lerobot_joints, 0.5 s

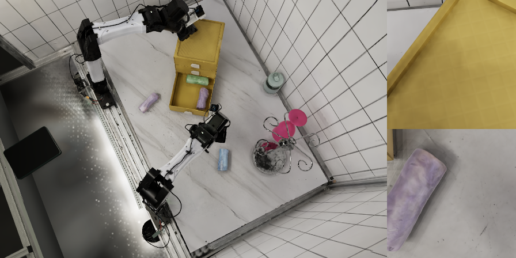R joints 21 99 77 -45 -2 -31, 375 -147 130, 36 18 -92, 77 -61 18, 69. L joints -5 101 93 -39 0 0, 486 265 236, 69 -6 -73, -8 -100 0, 0. Camera 163 -364 1391, 10 20 -97, 89 -45 0
{"right_j1.pos": 21.1, "right_j2.pos": 98.6, "right_j3.pos": 77.2, "right_j4.pos": -45.2, "right_j5.pos": -1.7, "right_j6.pos": -30.8, "right_grip.pos": 75, "left_j1.pos": -5.2, "left_j2.pos": 100.6, "left_j3.pos": 92.7, "left_j4.pos": -38.7, "left_j5.pos": -0.4, "left_j6.pos": 0.1, "left_grip.pos": 0}

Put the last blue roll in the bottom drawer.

{"right_j1.pos": -7.4, "right_j2.pos": 94.1, "right_j3.pos": 69.9, "right_j4.pos": -53.5, "right_j5.pos": -20.7, "right_j6.pos": -60.2, "right_grip.pos": 75, "left_j1.pos": -5.3, "left_j2.pos": 101.1, "left_j3.pos": 92.7, "left_j4.pos": -40.2, "left_j5.pos": -0.7, "left_j6.pos": 0.2, "left_grip.pos": 0}
